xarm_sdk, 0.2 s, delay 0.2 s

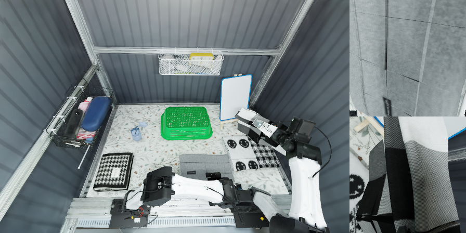R 277 -376 293, 81 -8 -58, 47 -50 73, 9. L 75 -104 101, 53 -3 -85, -85 -7 -52, 90. Camera -131 90 864, 65 -1 -76, -1 -100 1
right.set_servo_cartesian([276.7, -375.7, 292.6, 128.5, -21.7, 67.8])
right.set_gripper_position(84)
left.set_servo_cartesian([75.2, -103.8, 101.1, -148.4, -3.4, -87.4])
left.set_gripper_position(846)

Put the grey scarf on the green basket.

right.set_servo_cartesian([276.8, -375.5, 292.8, 128.4, -21.7, 67.9])
right.set_gripper_position(0)
left.set_servo_cartesian([66.0, -104.3, 94.2, -146.3, 0.9, -89.6])
left.set_gripper_position(848)
